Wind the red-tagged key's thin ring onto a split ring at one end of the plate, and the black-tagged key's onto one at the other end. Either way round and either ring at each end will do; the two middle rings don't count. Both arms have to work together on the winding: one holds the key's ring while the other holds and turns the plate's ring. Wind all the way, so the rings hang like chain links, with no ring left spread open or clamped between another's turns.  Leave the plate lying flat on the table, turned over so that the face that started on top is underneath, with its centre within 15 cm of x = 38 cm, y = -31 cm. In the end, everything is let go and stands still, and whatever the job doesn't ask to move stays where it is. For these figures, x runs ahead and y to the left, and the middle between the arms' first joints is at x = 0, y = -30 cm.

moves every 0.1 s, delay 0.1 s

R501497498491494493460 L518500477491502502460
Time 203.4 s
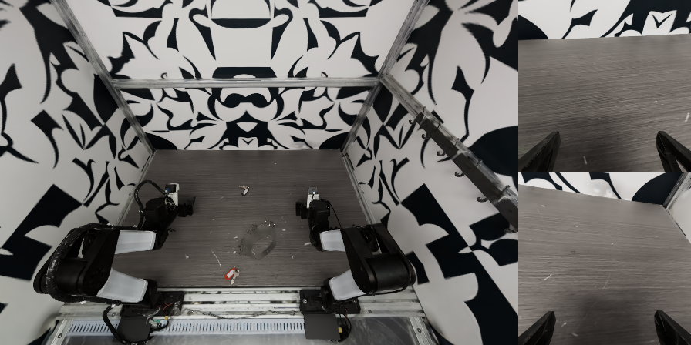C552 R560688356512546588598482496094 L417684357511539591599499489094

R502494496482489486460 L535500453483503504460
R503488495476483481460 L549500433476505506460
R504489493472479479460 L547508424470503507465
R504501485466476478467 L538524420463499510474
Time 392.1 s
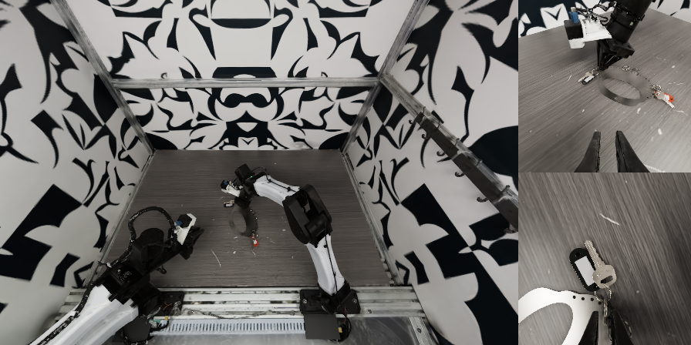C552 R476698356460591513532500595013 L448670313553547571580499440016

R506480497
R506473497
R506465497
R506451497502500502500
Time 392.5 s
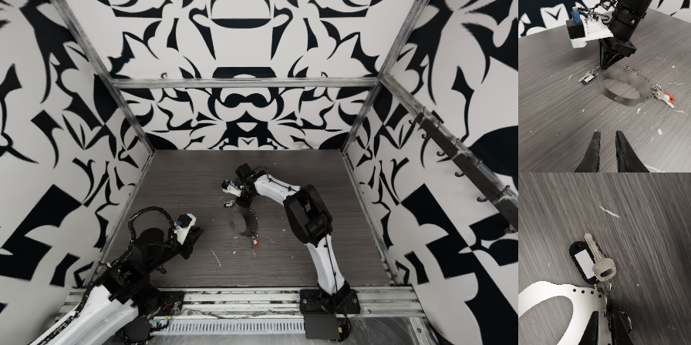C552 R478697356462592511532502595013 L448670313553547571580499440016

R507440496503500503500
R507434495503499503500
R509434493502499502500
R507452492
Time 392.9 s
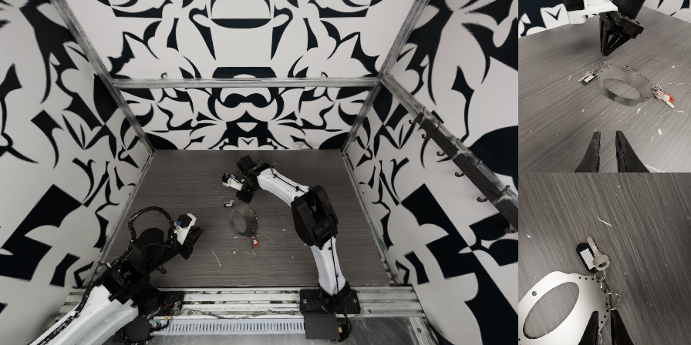C552 R479684357461591513533500594013 L448670313553547571580499440016

R507471489
R506485488
R504489490
R502488492
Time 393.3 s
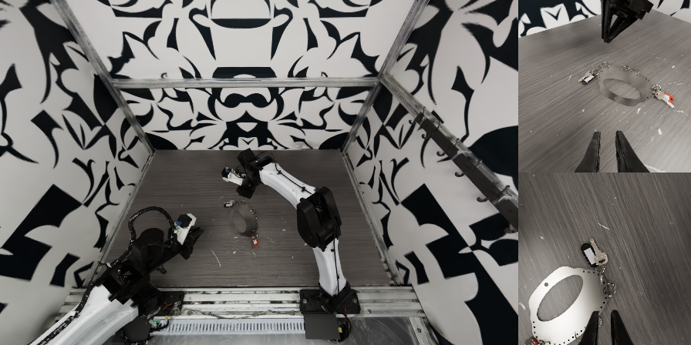C552 R480677357461591513533500594013 L448670313553547571580499440016

R501487494
R500487495
R500489496
R500495497
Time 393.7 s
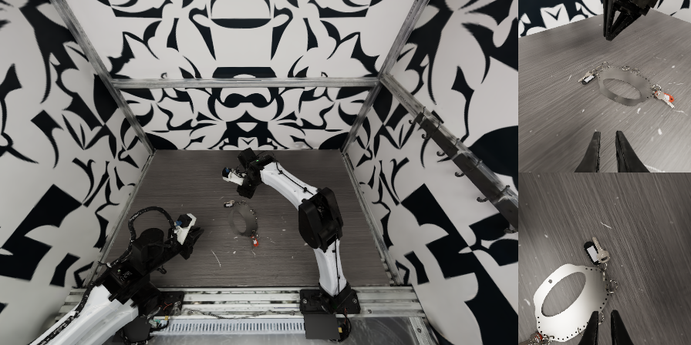C552 R481675356461591513533500595013 L448670313553547571580499440016

R500502498
R501507498
R501506499
R500504500
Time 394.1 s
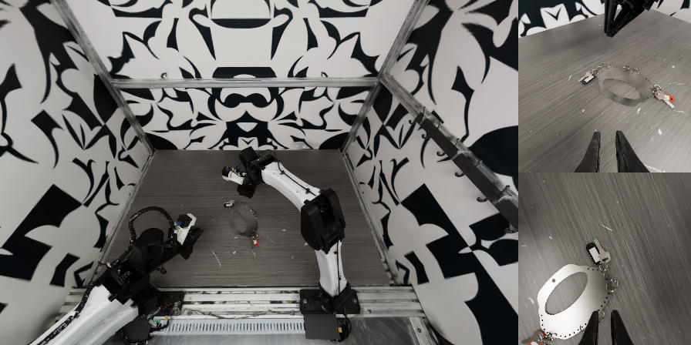C552 R481673355460591514532500595013 L448670313553547571580499440016

R499503501
R499503501
R499502501
R499502501
R499502501
R499502501
R499502501
R499502501
R499502500
R499502501
R500502501
R500502501
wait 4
